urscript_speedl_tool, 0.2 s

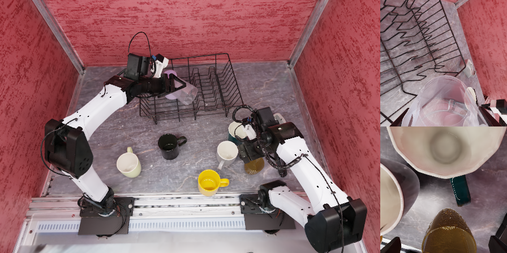R 218 773 331, -10 97 20, 93 2 36, 90. L -61 651 550, 77 53 35, 63 -72 -30, 68. Camera 889, -2 87 50, 100 2 0

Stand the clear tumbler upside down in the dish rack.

speedl(in_tool([0.000, -0.002, 0.000, 0.01, 0.02, -0.02]), a=5) # right
rq_move(15) # right
speedl(in_tool([0.095, -0.039, 0.053, 0.82, -0.17, 0.71]), a=5) # left
rq_move(181) # left
